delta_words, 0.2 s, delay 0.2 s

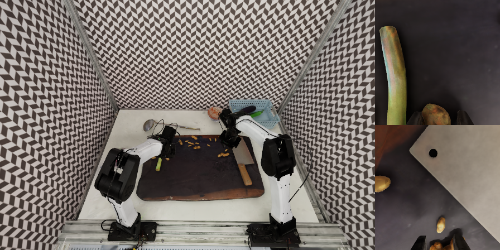R 227 799 497, 0 100 0, 82 0 -58, 28. L -106 817 468, 1 93 37, 100 0 -3, 34. Camera 865, 1 77 63, 100 -1 0

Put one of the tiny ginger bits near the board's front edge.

R right 1 down 18 tipaway 0 close 1 L right 0 close 1
